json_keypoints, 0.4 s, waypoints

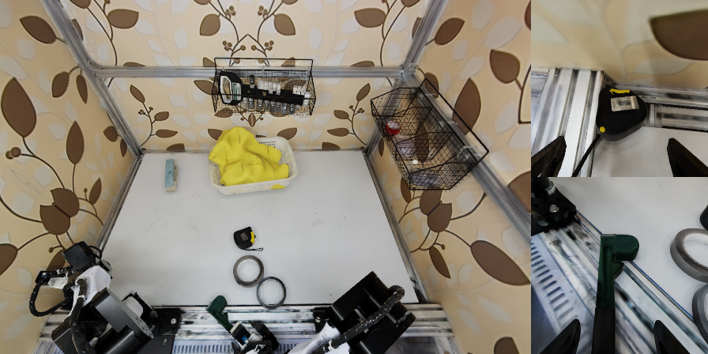R -38 7 43, 58 61 -54, 74 -67 5, 64. L 79 518 62, -8 67 -74, 100 7 -4, 91. Camera -125 -55 859, 63 0 -77, -1 -100 0
{"right": {"points": [-108.4, -65.5, 107.8, -69.4, 35.4, 41.1, -7.2, -20.5, 45.5]}, "left": {"points": [88.1, 437.1, 150.2, 134.0, 521.7, 59.6, 23.3, 513.5, 63.9]}}

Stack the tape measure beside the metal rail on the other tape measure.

{"right": {"points": [-93.9, -39.5, 89.1, -59.3, 63.0, 22.5, 4.1, 8.7, 24.3]}, "left": {"points": [86.9, 471.4, 109.1, 137.1, 556.1, 20.5, 25.1, 551.2, 23.4]}}
